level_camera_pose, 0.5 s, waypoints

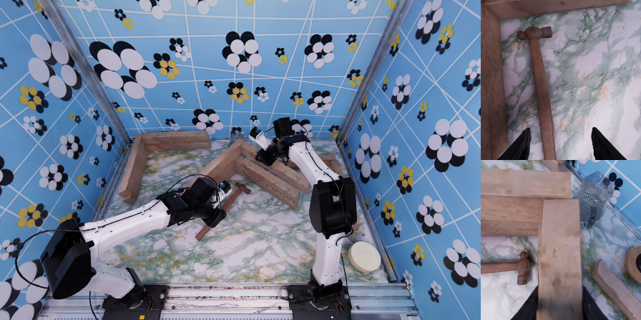R 75 702 602, -46 77 44, 64 -6 77, 35. L -92 750 378, 39 84 38, 69 0 -72, 61. Camera 882, -1 77 64, 100 1 0
R519676401454577544564494577035 L477687344539584538569500428061

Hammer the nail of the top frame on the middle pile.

R513677401449575542559496581000 L477687344539584538569500428060
